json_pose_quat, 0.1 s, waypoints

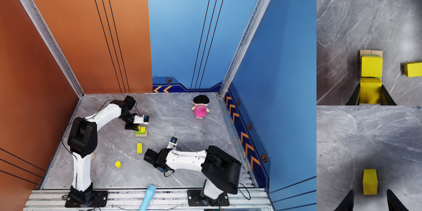R 211 -131 60, 59 -26 -77, -40 -92 0, 53. L 384 78 73, 1 -34 -94, -100 3 -3, 29. Camera -129 -65 899, 65 0 -76, -1 -100 -1
{"right": {"position": [0.211, -0.131, 0.060], "rotation": [0.071, 0.921, -0.190, 0.333], "gripper": 0.053}, "left": {"position": [0.384, 0.078, 0.073], "rotation": [0.116, 0.682, -0.710, 0.130], "gripper": 0.029}}

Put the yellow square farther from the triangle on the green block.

{"right": {"rotation": [0.071, 0.922, -0.190, 0.330], "gripper": 0.054}, "left": {"position": [0.383, 0.075, 0.067], "rotation": [0.120, 0.684, -0.709, 0.126], "gripper": 0.018}}
